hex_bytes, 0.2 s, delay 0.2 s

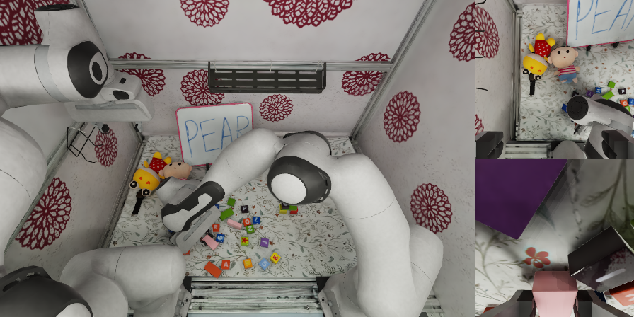R -113 868 315, 48 78 -39, 62 0 78, 29. L -314 422 454, 0 100 0, 100 0 2, 78. Camera 888, 0 77 64, 100 0 0

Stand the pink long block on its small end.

7717FB76A8097F5800C3C800800800800800800000
